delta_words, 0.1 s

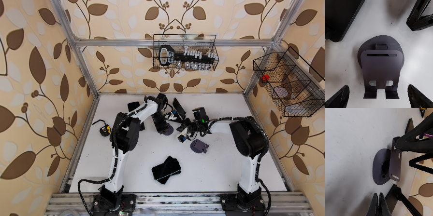R 99 846 556, -73 63 27, -49 -76 43, 0. L -5 836 569, 18 98 7, 33 1 -94, 82. Camera 885, 0 76 65, 100 0 0

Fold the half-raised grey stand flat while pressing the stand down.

R right 1 up 19 near 6 ccw 1 tipleft 2 L left 4 up 18 near 11 tipnear 2 cw 1 close 1
